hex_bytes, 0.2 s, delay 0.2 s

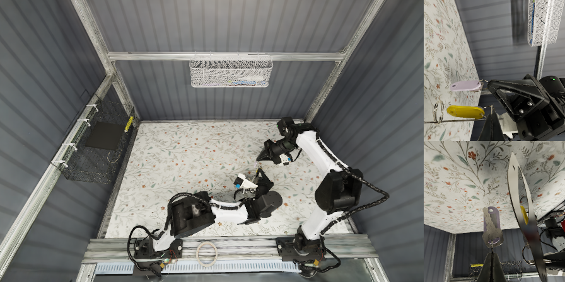R 220 712 440, -64 77 -3, -5 -8 -100, 1. L 214 713 377, 11 7 99, 16 -99 6, 2. Camera 900, 0 79 61, 100 0 0

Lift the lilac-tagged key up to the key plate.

7FD7FD8078028077F5FFF8037F38167FE81F845FFF
